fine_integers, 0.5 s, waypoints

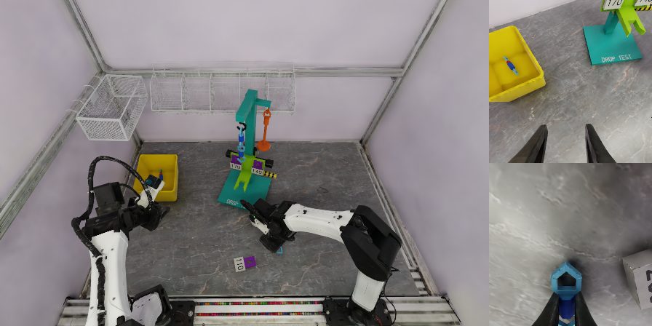R 217 -59 15, 4 2 -100, 70 -72 1, 15. L 267 315 204, 64 -31 -71, -45 -89 -1, 40. Camera -102 56 877, 63 -1 -77, -1 -100 1
21747,-5886,1516,-29039,-11783,-683,1540,26717,31528,20363,26821,-6357,11134,3960

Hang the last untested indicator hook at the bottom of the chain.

24210,-3370,8562,-26501,-10691,-5361,0,26713,31505,20367,26821,-6357,11134,4048
